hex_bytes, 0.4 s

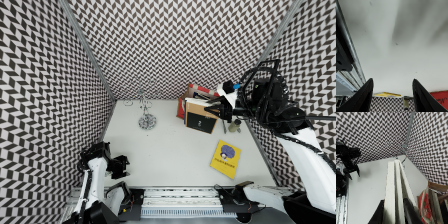R 159 359 316, -87 32 37, 37 -6 93, 23. L -236 718 166, 35 93 8, -21 -1 98, 54. Camera 796, -1 78 63, 100 1 0

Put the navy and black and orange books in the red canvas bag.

831CBB7896628445A3FFF8008008008008008006B3
